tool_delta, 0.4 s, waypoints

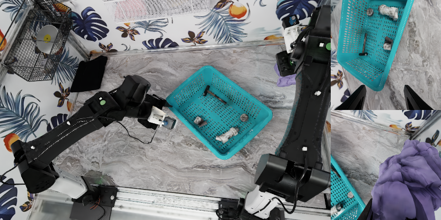R 251 561 396, 10 82 56, 98 -17 7, 36. L -155 645 305, 51 84 20, -46 46 -76, 56. Camera 843, -21 88 43, 97 24 0

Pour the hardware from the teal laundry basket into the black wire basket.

R515504485498507500495 L525511536486505524499
